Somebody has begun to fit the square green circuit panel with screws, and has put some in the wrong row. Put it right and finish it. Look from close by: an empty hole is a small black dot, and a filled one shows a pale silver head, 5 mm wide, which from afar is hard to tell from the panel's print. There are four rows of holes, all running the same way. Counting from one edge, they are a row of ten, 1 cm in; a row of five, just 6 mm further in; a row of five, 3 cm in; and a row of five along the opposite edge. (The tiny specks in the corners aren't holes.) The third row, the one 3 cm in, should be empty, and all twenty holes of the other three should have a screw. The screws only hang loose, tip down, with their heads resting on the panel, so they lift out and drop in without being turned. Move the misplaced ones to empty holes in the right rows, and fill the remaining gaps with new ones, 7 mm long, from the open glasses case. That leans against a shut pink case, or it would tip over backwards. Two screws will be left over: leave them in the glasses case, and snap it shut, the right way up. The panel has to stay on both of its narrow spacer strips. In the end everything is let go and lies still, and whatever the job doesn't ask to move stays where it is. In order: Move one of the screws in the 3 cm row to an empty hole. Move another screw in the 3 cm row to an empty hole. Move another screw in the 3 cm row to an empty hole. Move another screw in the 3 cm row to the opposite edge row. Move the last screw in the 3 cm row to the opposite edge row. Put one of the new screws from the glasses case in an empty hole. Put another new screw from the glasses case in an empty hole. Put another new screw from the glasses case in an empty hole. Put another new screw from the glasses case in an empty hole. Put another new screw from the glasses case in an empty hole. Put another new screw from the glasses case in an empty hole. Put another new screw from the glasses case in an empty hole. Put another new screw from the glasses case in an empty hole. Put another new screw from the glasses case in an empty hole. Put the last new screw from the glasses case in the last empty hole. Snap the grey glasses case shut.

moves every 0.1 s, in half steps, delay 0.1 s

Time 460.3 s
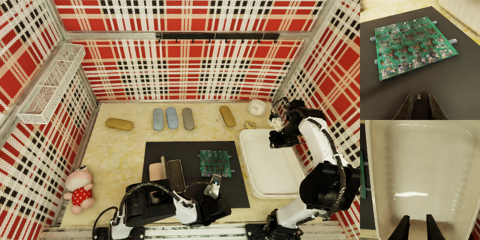C550 R612681369498599515599500513020 L547716335531550581592504462019

L497526510
L498520508
L496516505
L496516503
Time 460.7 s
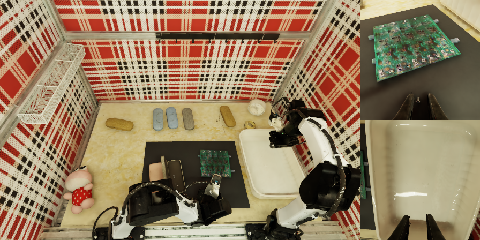C550 R612681369498599515599500513020 L548717336530550581593504463019

L496516503
L496516503
L496514503
L496508503
hold
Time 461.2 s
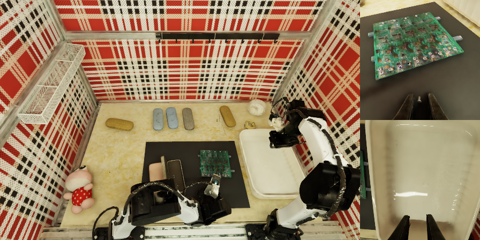C550 R612681369498599515599500513020 L547719337530550581593504464019

hold
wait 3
L498502499500500500495
L498502499500500500495
L498502499500500500494
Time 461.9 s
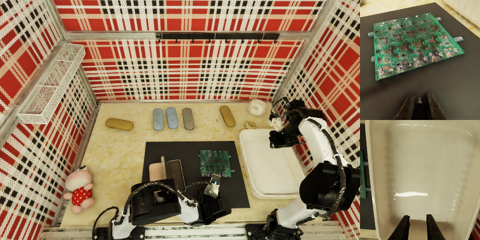C550 R612681369498599515599500513020 L547719337530550582593503464015

L498502499502500501494
L498502499501500503495
L498502499499500502495
L499502497499500502495
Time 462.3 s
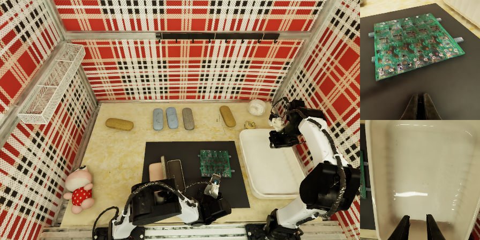C550 R612681369498599515599500513020 L547719337529549582594503465006

L499502497499502502495
hold
hold
hold
L499502497499502502507
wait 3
L503482499500500496500
L509462500503500490500
L511452501502500487500
L513444502503500484500
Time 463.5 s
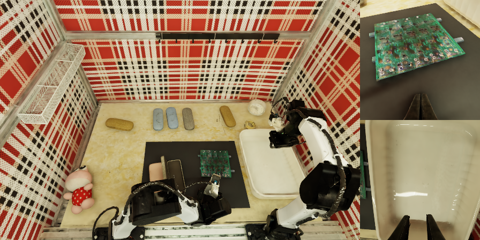C550 R612681369498599515599500513020 L547718337529549582594503465003

L509426504494510495500
L505416507485518508500
L503422508475526519500
L506436512473530525500
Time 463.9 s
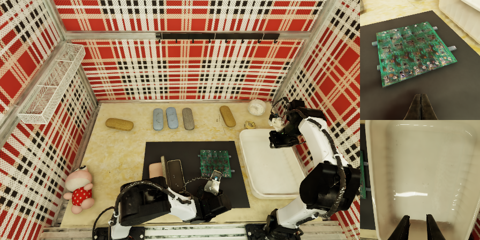C550 R612681369498599515599500513020 L547710338533552579592501461003

L502470505469534532500
L496494498467538537500
L495500497466538539500
L496492498467538535500
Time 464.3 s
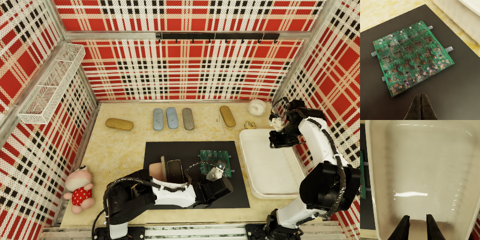C550 R612681369498599515599500513020 L547705341533570564585508447003

L498488499466538533500
L496494498466538533500
L495502497466538534500
L491510496465540536500
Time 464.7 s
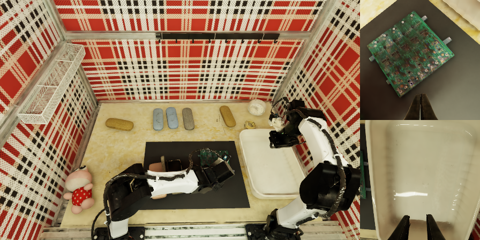C550 R612681369498599515599500513020 L547701344530582548574511434003

L490512493464540538500
L487508494465538536500
L487506494465538536500
L484506492465538536500
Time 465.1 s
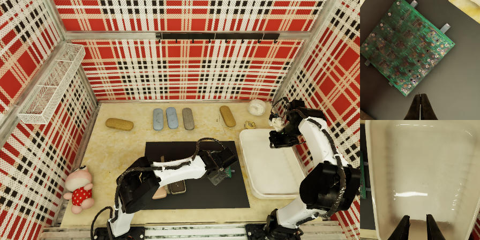C550 R612681369498599515599500513020 L547702346523592532562511423003

L482506491462538537500
L478504491462536537500
L477504489462536537500
L471504486461536539500
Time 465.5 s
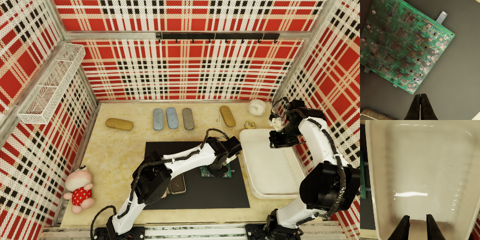C550 R612681369498599515599500513020 L547702349511598516548509413003

L470508483466530533500
L468512484473522525500
L466526483480514519500
L476530490486508511500
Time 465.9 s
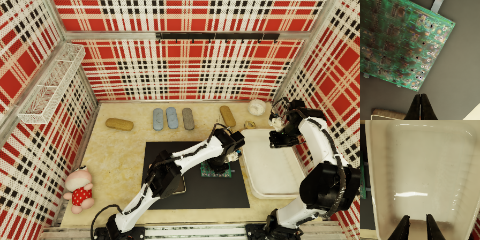C550 R612681369498599515599500513020 L546704350499600504535504407003

L488528497491504505500
L494530499492502503500
L499530502493502501500
L500530504494502499500
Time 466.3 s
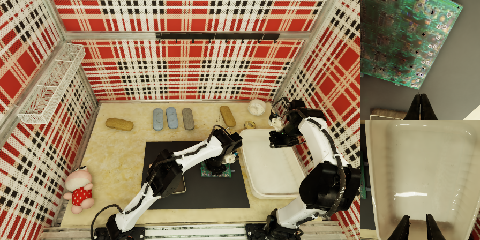C550 R612681369498599515599500513020 L544707350496600501533502406003

L501530503
L501528503
L503528504
L501528503
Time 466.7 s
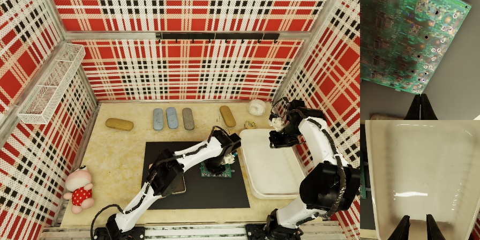C550 R612681369498599515599500513020 L544710351496600500533502406003

L500522500
L501516498
L501512498
L502512496
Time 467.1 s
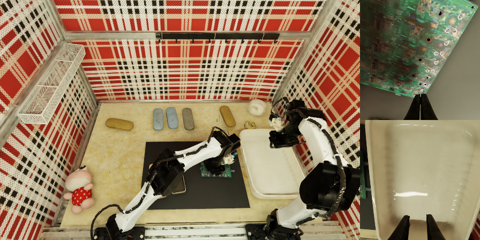C550 R612681369498599515599500513020 L544712352496600501533502405003

L500512496
L499510497
L499506497
hold
